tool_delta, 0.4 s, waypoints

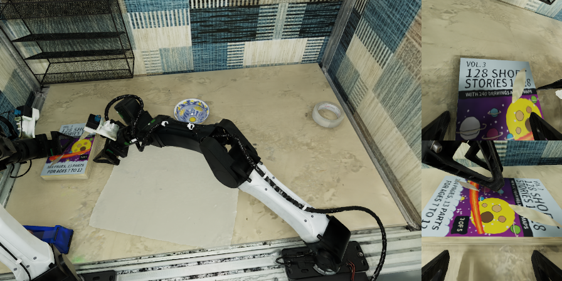R -351 685 495, -88 47 -1, -1 0 100, 92. L -479 661 497, 28 64 71, 94 -33 -7, 91. Camera 718, -1 80 60, 100 1 0

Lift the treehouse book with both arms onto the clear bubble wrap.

R487501506499500500500 L485494508501497498501
